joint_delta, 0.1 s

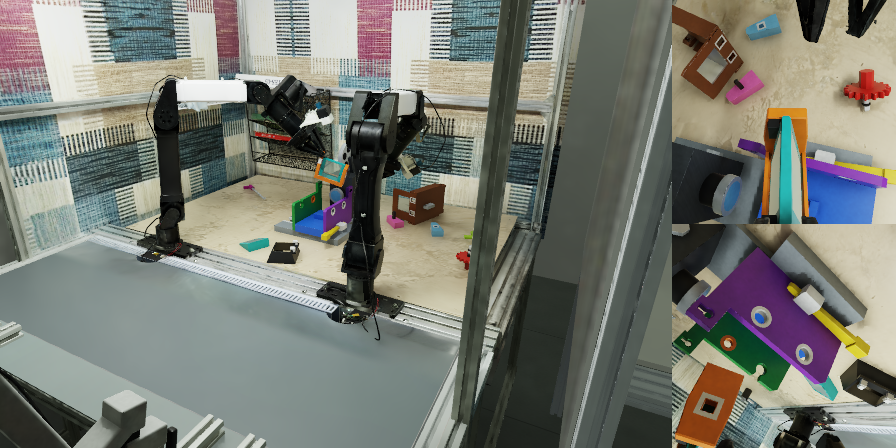R joints 4 92 90 -79 -36 55, 306 -189 213, 6 60 -80, -75 -50 -43, 43. L joints -43 92 91 -44 15 33, 300 -31 260, 31 -66 -69, -95 -22 -21, 14. Camera -864 -705 576, 82 44 -37, 47 -88 0

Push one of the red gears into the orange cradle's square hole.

R512501478507540395501 L575465499404673585486
